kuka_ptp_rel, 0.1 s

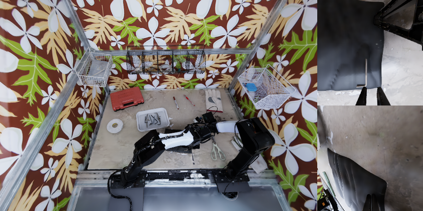R joints 14 100 41 -9 -40 32, 278 -119 17, 12 67 -73, -12 -72 -68, 0. L joints -69 117 89 -51 -9 -60, 184 -85 64, 21 -11 -97, -16 -98 7, 15. Camera -118 114 892, 61 -1 -79, -5 -100 -2

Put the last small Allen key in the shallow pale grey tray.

R: PTP_REL {A1 0.14, A2 -0.06, A3 0.12, A4 -0.24, A5 0.29, A6 0.05}
L: PTP_REL {A1 0.07, A2 0.10, A3 0.20, A4 -0.19, A5 0.21, A6 -0.03}
L: GRIP(15.6)
